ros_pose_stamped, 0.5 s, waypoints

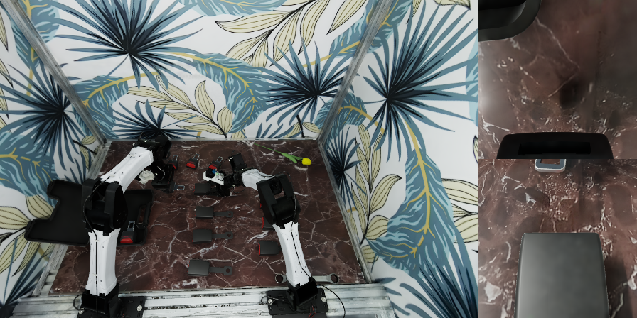R 438 9 20, -1 86 -51, 100 1 0, 48. L 434 176 59, -2 -10 -99, 100 -8 -2, 53. Camera -74 -72 894, 61 -6 -79, -4 -100 4
right_pose: {position: {x: 0.4383, y: 0.0090, z: 0.0204}, orientation: {x: -0.611, y: -0.617, z: -0.348, w: 0.353}}
right_gripper: {position: 0.0475}
left_pose: {position: {x: 0.4341, y: 0.1765, z: 0.0593}, orientation: {x: 0.733, y: 0.678, z: -0.044, w: 0.030}}
left_gripper: {position: 0.0530}

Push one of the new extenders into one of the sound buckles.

right_pose: {position: {x: 0.4382, y: 0.0090, z: 0.0204}, orientation: {x: -0.610, y: -0.618, z: -0.348, w: 0.353}}
right_gripper: {position: 0.0034}
left_pose: {position: {x: 0.4369, y: 0.1596, z: 0.0367}, orientation: {x: 0.700, y: 0.712, z: -0.042, w: 0.038}}
left_gripper: {position: 0.0121}
